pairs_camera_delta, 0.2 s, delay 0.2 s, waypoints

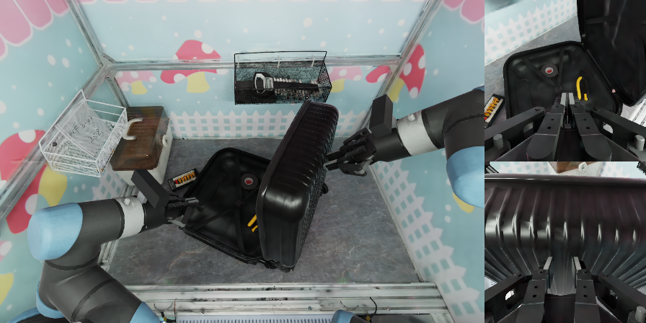R 220 -3 548, -58 28 77, 41 -71 57, 24. L -132 106 578, 53 1 85, 71 55 -45, 1. Camera 880, -1 -63 -78

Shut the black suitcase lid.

R: position x=-137 y=-44 z=+41 rotation rx=+1.0 ry=-0.5 rz=-0.1 grip=+1 | L: position x=-10 y=+3 z=+10 rotation rx=+0.6 ry=-0.7 rz=-0.2 grip=-1
